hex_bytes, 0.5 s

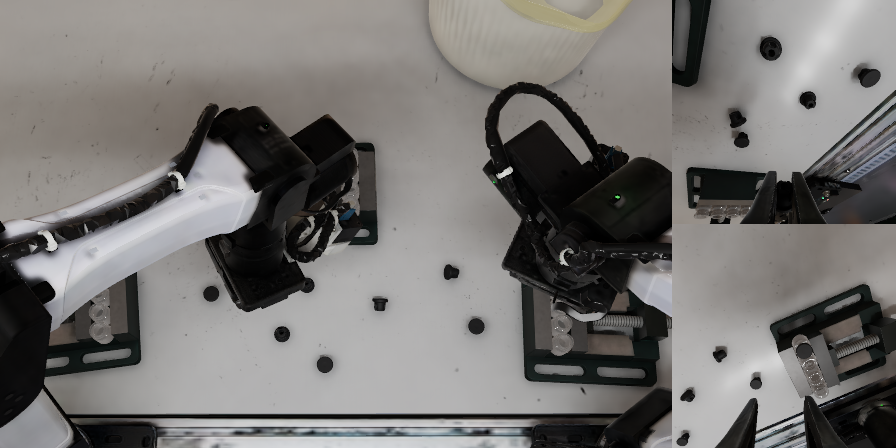R 214 750 212, 9 98 14, 89 -2 -45, 32. L -94 784 200, -12 97 -21, 47 -13 -87, 10. Camera 878, -1 94 33, 100 1 0

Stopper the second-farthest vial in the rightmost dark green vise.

7B5682726846B254E1A54AA58BE65159688E40AFFF
